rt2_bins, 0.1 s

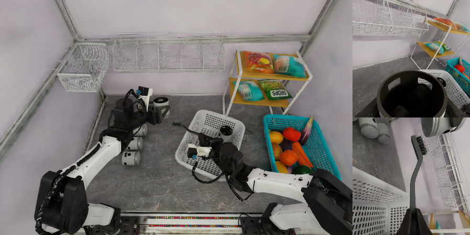R 311 -54 196, 86 48 -14, 29 -24 93, 8. L 403 116 289, 72 -67 -18, -62 -74 27, 65. Camera -120 39 852, 63 2 -78, 1 -100 -2

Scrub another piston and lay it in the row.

0 127 126 128 128 128 128 255 128 128 128 128 128 128 116
